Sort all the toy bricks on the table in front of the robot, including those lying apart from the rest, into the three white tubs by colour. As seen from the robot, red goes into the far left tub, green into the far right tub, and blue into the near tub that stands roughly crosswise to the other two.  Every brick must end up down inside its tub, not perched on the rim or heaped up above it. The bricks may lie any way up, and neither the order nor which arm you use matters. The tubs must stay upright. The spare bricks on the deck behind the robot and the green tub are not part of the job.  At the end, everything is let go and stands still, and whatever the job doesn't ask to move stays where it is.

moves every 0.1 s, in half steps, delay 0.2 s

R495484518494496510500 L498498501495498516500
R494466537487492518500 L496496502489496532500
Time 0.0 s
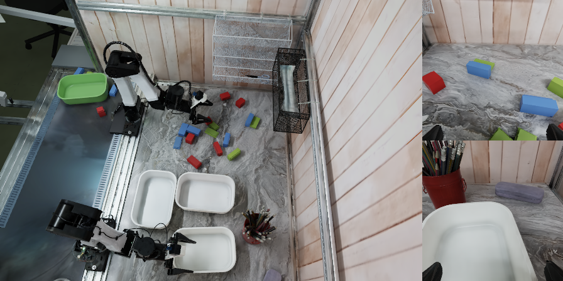C560 R485782291596526490489502401095 L502781451596527490491497400094

R490462561482488522461 L496490506485492541500
R492474573478488527461 L494492510484490548500
R482516576478492537481 L484522512483488560500
R476534572477494543500 L473542513482486567500
R476524568477496538500 L471544510484486566500
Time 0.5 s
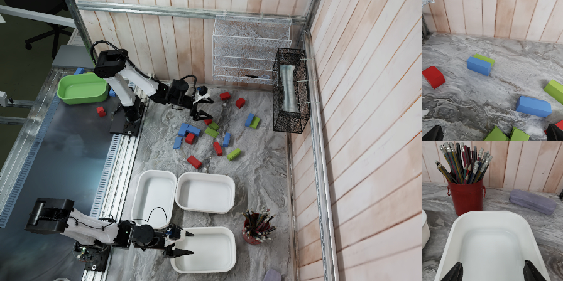C560 R484774303595530497499494400056 L503777451591540491495489401094

R480510563476496532500 L470540508483484564500
R482502563476494528500 L474538506484484562462
R480500563477494525500 L474542506485482563462
R480500563477492525500 L471540505486480563480
R481500565478490522500 L470536503488478562500
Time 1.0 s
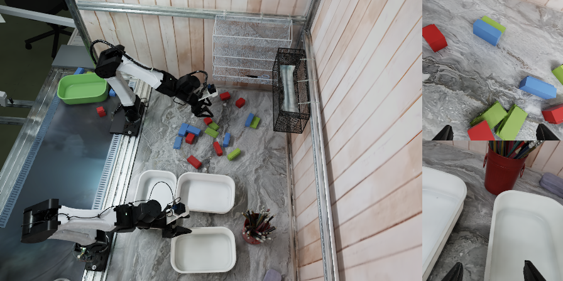C560 R480777321587550502513482402056 L502781453572569493509481402067

R482504567480490523500 L471532505490476561500
R480506568480490523500 L469532504490476561500
R481504570482488522500 L466532503493474562500
R483500569484488521500 L463530503494474561500
R483500569486488521500 L462528503497472562500
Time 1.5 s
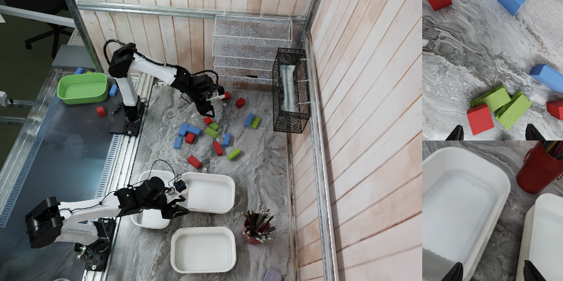C560 R476777338578562507530473408056 L502786453547588495528480406057

R482502571486486521500 L459526507499472561500
R480502572486484521500 L457526508502472562500
R480502572486484521500 L454526507503472561500
R480502572487482520500 L454528507505480551500
R479502575487480520500 L452530506504486540500
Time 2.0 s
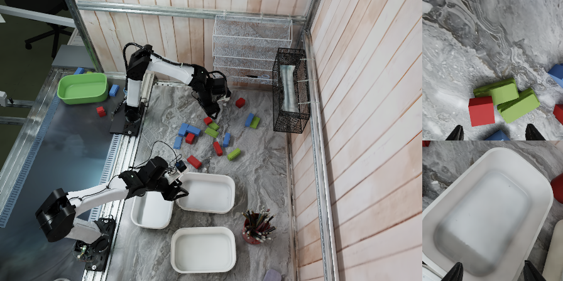C560 R473777356568572513546471416056 L502790453519598497547489413057

R476504577490478521500 L453524505503492530500
R476504581490476521500 L462516503504496521500
R474504582492474520500 L470508503504498516500
R474504582492472520500 L475506503503498514500
R471506581492472520500 L475506503503498514500
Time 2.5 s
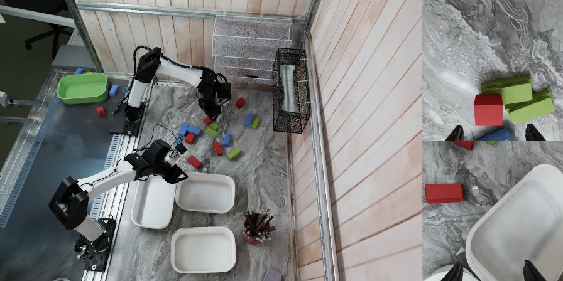C560 R471777373558579518561472426056 L500794454505600499554496416057

R472506583492470520500 L475506503503498514500
R470506584493468521500 L477506503503498514500
R469506582493468521500 L479504504504498512500
R469506582495466521500 L486500503502500508500
R467506581494466519500 L491498500
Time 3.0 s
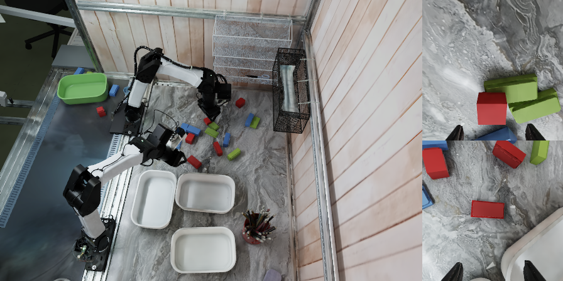C560 R468777391546585526576478439056 L498795454501600499555499416057

R465510582495464518500 L497498499
R465514582495464518500
R463522579495464521500
R465530578493464521500
R469526549493474517500
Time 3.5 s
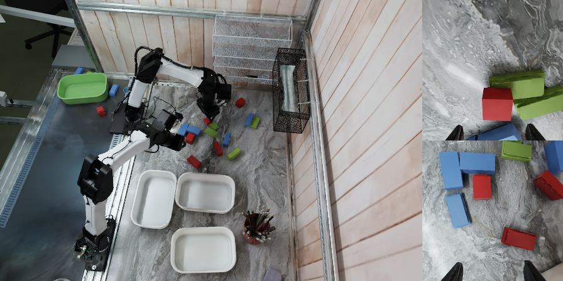C560 R466777409532588535588485456056 L497795454498600500555501417057

R469538533491476518500
R469542522489476519500
R478534522492480515500
R478540515492482515500
R477538507489482514500
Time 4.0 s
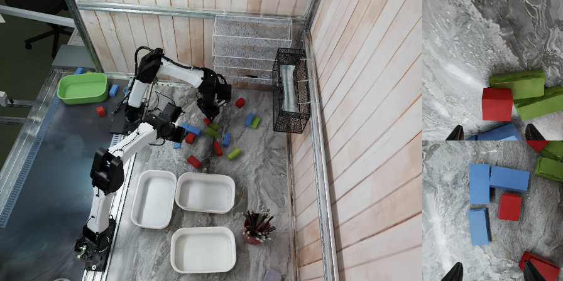C560 R463783419519591537595492469056 L497795454498600500555501416057

R480534505491484513500
R483530502492486511500
R485528496492490511500
R487526495492492511500
R489522496493494508500
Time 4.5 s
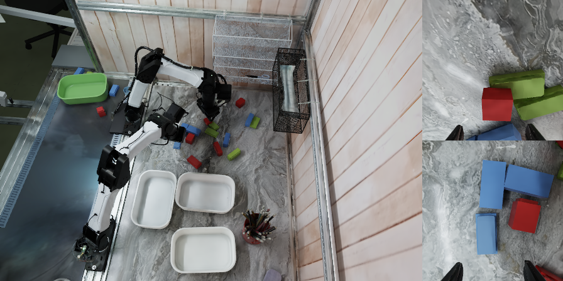C560 R462788422512593535597497477056 L497795454498600500555501416057

R488524495493496508500
R489524492493496508500
R490524494493496508500
R490520494493496508500
R490516494493498508500
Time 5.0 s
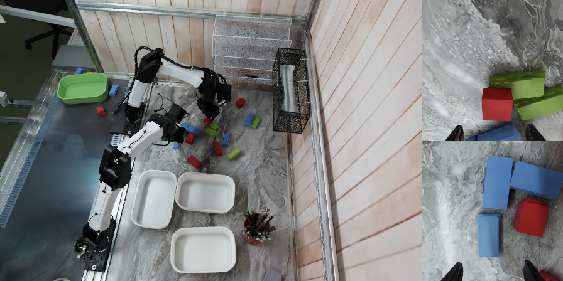C560 R461791422509594534598498479056 L497795454498600500555501416057

R490510494494498505500
R490508494496498504500
R490508494496498504500
R493508495496498504500
R493506495
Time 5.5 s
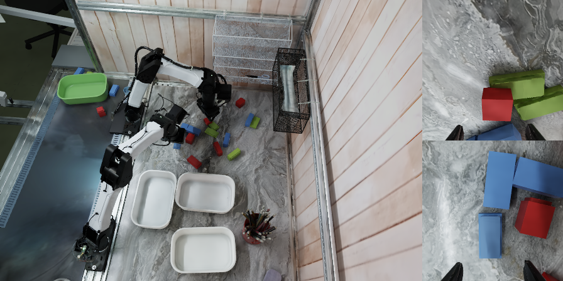C560 R461793422508594533598499480056 L497795454498600500555501416057

R496504497
hold
hold
hold
hold
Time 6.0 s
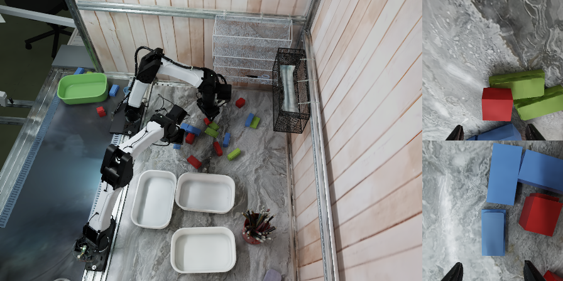C560 R460793421506595531598500481056 L497795454498600500555501416057

L497506495500502500500
R502500504500502500500 L494512492500504500500
R501520506 L494518492
R503538510 L491522495
R502536508 L491518500
R502542508 L491518500
R499542507 L489520501
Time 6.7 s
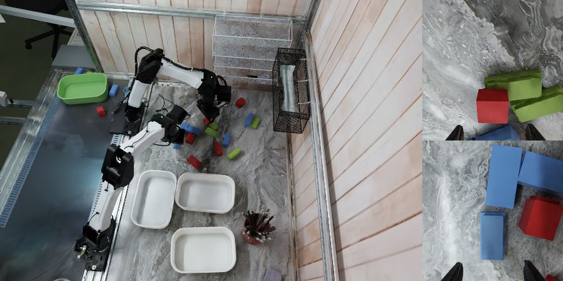C560 R461795422506595531598500481056 L497796453499600500554500416057

R499544507 L487520502
R498538505 L487518502
R496534504 L489520501
R496528506 L489522501
R496528506 L489524501
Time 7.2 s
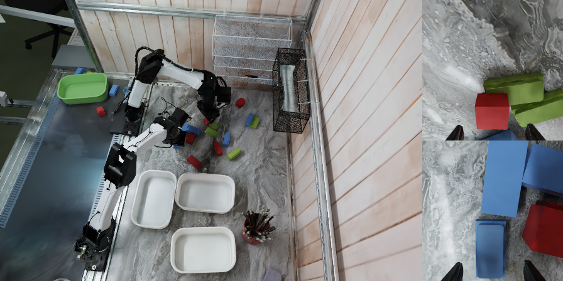C560 R461801423506595531598501481056 L497798453499600500554500416057

R496528504 L489524501
R495530503 L489522501
R493530504 L489524501
R493526504 L489520501
R494520501 L489516501
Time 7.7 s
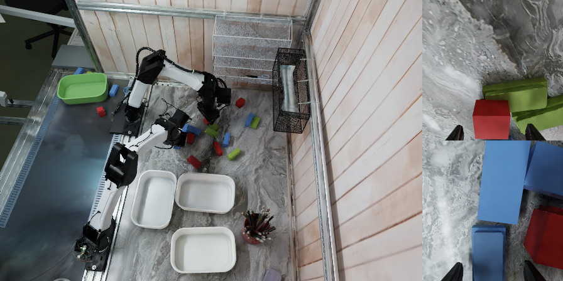C560 R462804424506595532598500481056 L497800453499600500554500416057

R491516500 L487512502
R491514500 L487510500
R491514500 L489506501
R491514500 L496502500
R493510499
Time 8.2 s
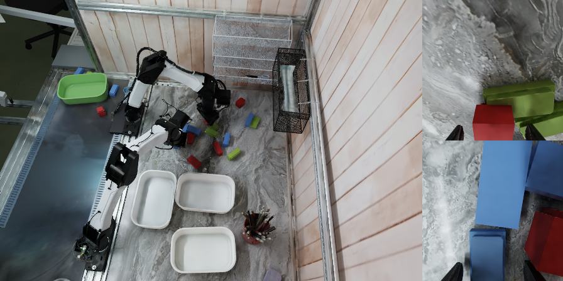C560 R462806424506595532598500481056 L496802453498600500554501416057

R498504501
R502500499
R502500499
hold
hold
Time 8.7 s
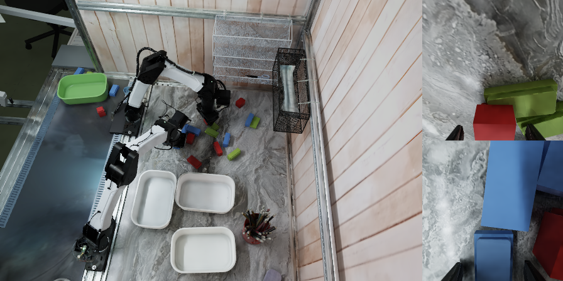C560 R461807424506595531598501480056 L496802453498600500554501416057

hold
R501500497500500500460 L500500500500500500460
R501500497500500500460 L498500501500500500460
R498500496498500501479 L500500500500500500480
R498500496498500501486 L500500500500500500487
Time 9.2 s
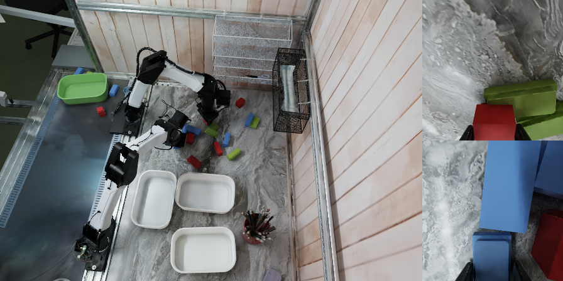C560 R461807425506595532598500480034 L496802453498600500553501416034

R498500496498500501486 L498500501500500500487
R498500496498500501486 L500500500500500500487
R498462492507502496490 L501462497499500489490
R499424489515502490490 L502424495499500480490
R497400475516502488490 L505398479495504471490
R506376477521500483490 L513382467492508466490
R514370475525500479490 L511396450489512470490
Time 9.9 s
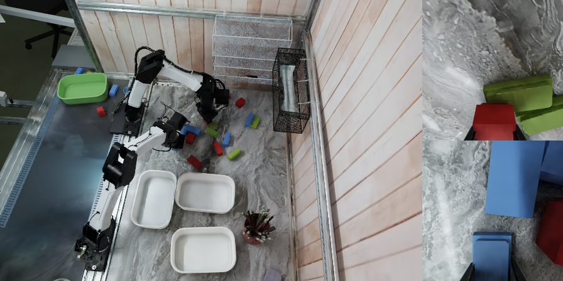C560 R459806421506595531598501480030 L496799452502600500553499415030

R514380464523498480490 L507416438488514475490
R513402449517498480490 L509432428487514478490
R514418442513498482490 L515434421485514478490
R511430437511496481490 L521434416484512477490
R508434436509496482490 L528434412483510475490
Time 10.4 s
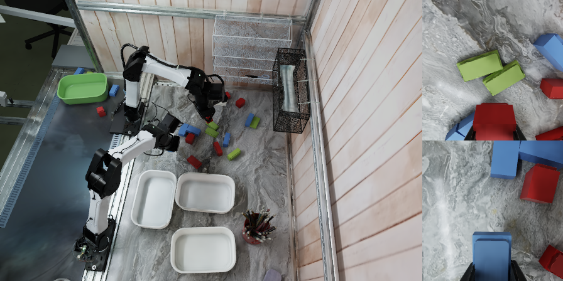C560 R456791411511592536598496479030 L496784442516599495543488411030

R507438434507496483490 L533436408480508474490
R509442433507494483490 L536438406480508474490
R507450428505494484490 L537440404479508475490
R505458424501494484490 L539446403479508475490
R503462425499494485490 L538456401480508478490
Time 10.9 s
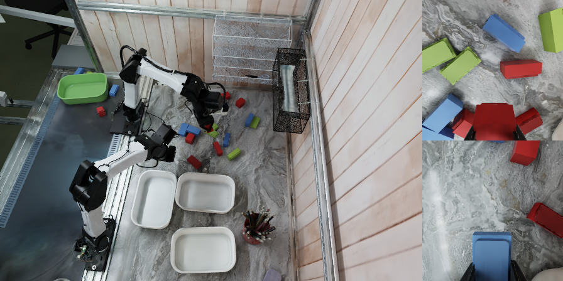C560 R455784394515592535598492479030 L497779426522597487532480407030

R500466424498494487490 L538466401481508480490
R499472418496494488490 L539472398482508482490
R498476414495494489490 L537474399482510482490
R496478415493494490490 L539472398482510482490
R494480416493492490490 L539470398482508482490
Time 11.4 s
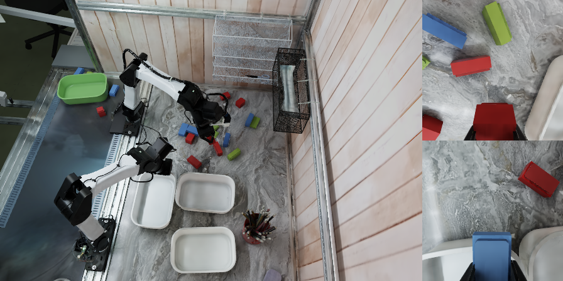C560 R453782377519593532597487480030 L500776408528594479521473406030

R494482416493492490490 L540470395482508482490
R493484414491492491490 L538470396482508482490
R493484414489492492490 L538470396482508482490
R492486412489492492490 L537470399481508480490
R490496413488492493490 L538470396481510480490
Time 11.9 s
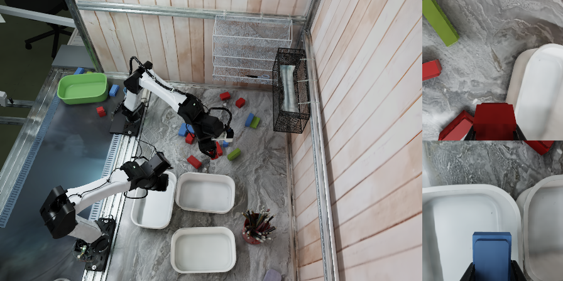C560 R451781359521594527597484482030 L502776390531591472511468406030

R488506412485492496490 L538470396483510479490
R488522421482490500490 L540470395484510481490
R490536427482490504490 L537472395484508481490
R493548445484490508490 L535484400487508482490
R496552460485490510490 L533496405490508485490
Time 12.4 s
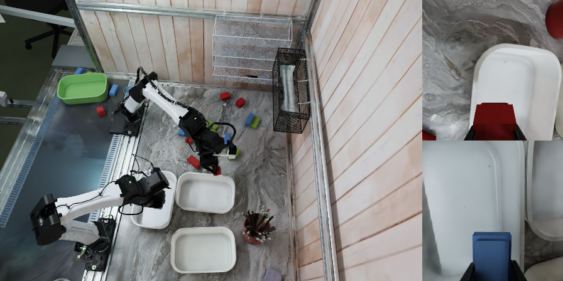C560 R449783342520596518597482484030 L505777372533588465500463407030

R503552479487490509490 L531516418494508487490
R507550488488490508490 L532530429497508490490
R511540495493492504490 L525544447503510492490
R513532498495496503490 L524546459503510492490
R512524501 L519540471504510494490
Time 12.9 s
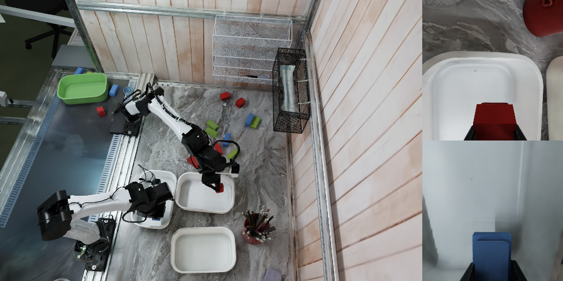C560 R446795335510599509599491489030 L508785356532587463492463407030

R512516501 L520518477500508491490
R509510500500498500490 L522506478497506490490
R509506500 L522500480497506490490
R507504501 L521500479496506491490
R507502501 L519502479496504493490
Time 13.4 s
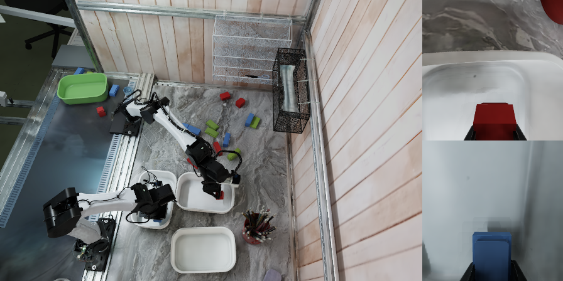C560 R447799334508599507599493490030 L508796354529590467488469406030

R507500501 L517500480496504493490
R506500499 L519498479496504493490
R504500500 L518492482496502493490
R504500498 L517494485496502493490
L514496488497502495490
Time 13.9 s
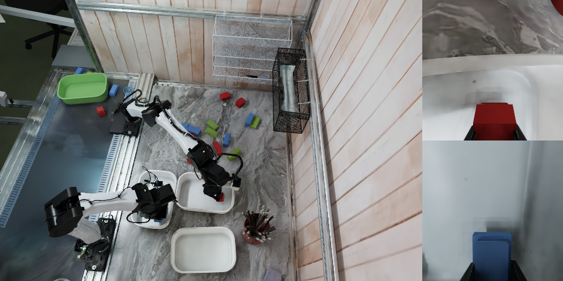C560 R447800335508599507599493490030 L508800353528590468486470406030

L513498489
L512496488
L513492487496500496490
R501500502500500500514 L513490487496500496514
R501500502500500500511 L513490487496500496511
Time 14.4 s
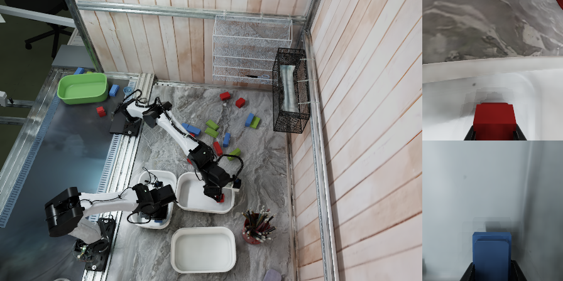C560 R447800334508599507599493491030 L509802353527591468485471405030

R501500502500500500508 L513488489496500496508
L513486489495500494500
L511486490496500496500
L509490491
L509490491
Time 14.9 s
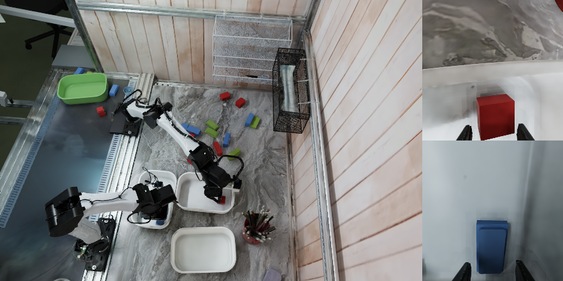C560 R447800334508599507599493491041 L509802353528591468485471405041

L504498496
hold
L500504500
hold
hold
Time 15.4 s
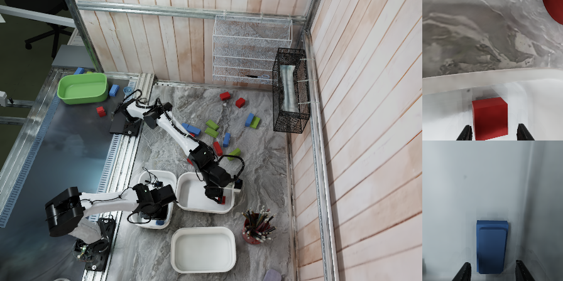C560 R447800334508599507599493491041 L510800352529590467485470406041

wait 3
R502460499505500491500 L500462500492500493500
R503424496507500483500 L501426502487500487500
R501404488508516480500 L495390509485502483500
R497406481507530483500 L500342509480502478500
R490448480504528494500 L505354502480502478500
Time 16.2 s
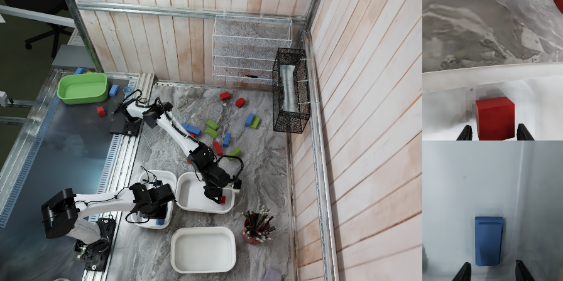C560 R448794334513599509599488490041 L509802353529590467485470406041

R482464469501536502500 L500374518484502481500
R482462460501544502500 L487406538491502487500
R486452449501554497500 L474430560499504494540
R489446443504558494500 L472424570498504492540
R486458436503560496500 L474428578498504492528
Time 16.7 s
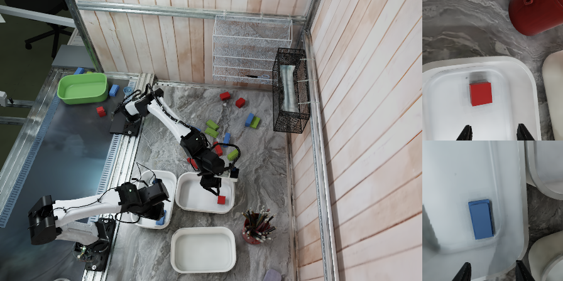C560 R448783331520597509594483471041 L507783355535585460480465408051

R484468432502560499500 L470438584501504493508
R481476431501558502500 L468452580503504496500
R483480430503558501500 L467464581504504498500
R482484428503558501500 L463472583506506499500
R483486430502556499500 L460476587507506501500
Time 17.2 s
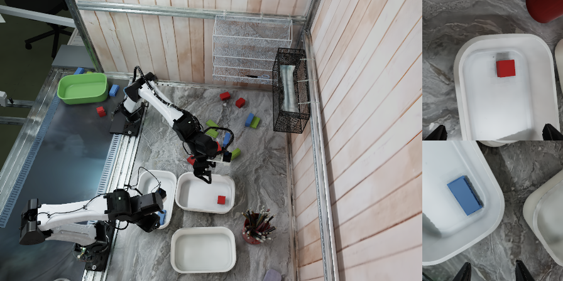C560 R446777319524597503577483439041 L501777370536586463479470407087

R484490432502554499500 L458474586507506501500
R485494434503554501500 L454476587508506503500
R485496438504550500500 L450480589509506505500
R485496447504544500500 L449484590510506506500
R488498457502532499500 L447488591511506508500
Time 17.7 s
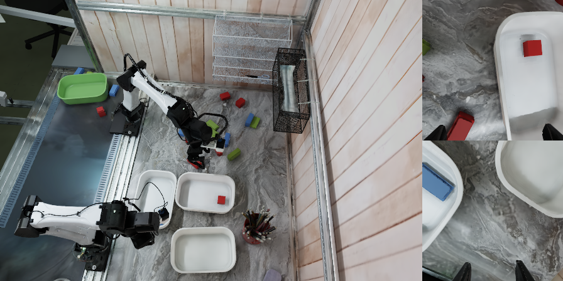C560 R444775305523597497550485415041 L494775387535588468477475406087

R489498465502522499500 L446490589511506508500
R491500473502512499500 L444492590511506508500
R491502478 L442494591512506510500
R495502489 L442494591512508510500
R496502497 L442496589513508509500
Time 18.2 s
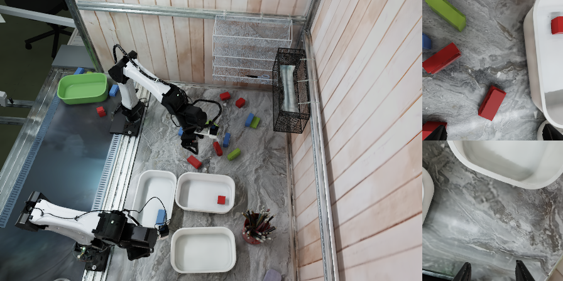C560 R442775296521597494532487406041 L487774403532591474476482405087

R497502504 L438498591514508511500
R497502504 L437500589514508511500
R497502504 L438502591514506511500
R496502502 L436506592515506513500
L437516589517508516500
